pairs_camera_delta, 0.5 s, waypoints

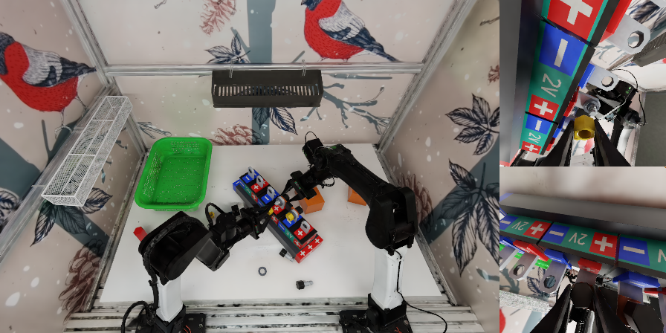R 130 109 881, -63 59 50, 53 80 -27, 26. L 64 155 863, 79 -42 44, -21 -86 -46, 24. Camera 887, 0 -64 -77

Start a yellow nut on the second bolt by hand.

R: position x=-3 y=+2 z=-1 rotation rx=+0.2 ry=-0.5 rz=-0.1 grip=-26 | L: position x=+4 y=-11 z=-9 rotation rx=+1.9 ry=+1.5 rz=-1.2 grip=-24
